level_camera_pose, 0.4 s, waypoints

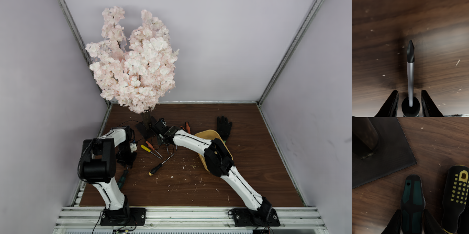R -68 853 544, -12 83 55, 97 -2 25, 27. L -268 859 361, -5 96 -26, 97 -1 -23, 33. Camera 881, 0 77 64, 100 0 0
R483713386488583555597498525027 L433715340495596474597499477033

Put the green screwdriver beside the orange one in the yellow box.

R495698383487582556597499524014 L433715340495596474597499477031
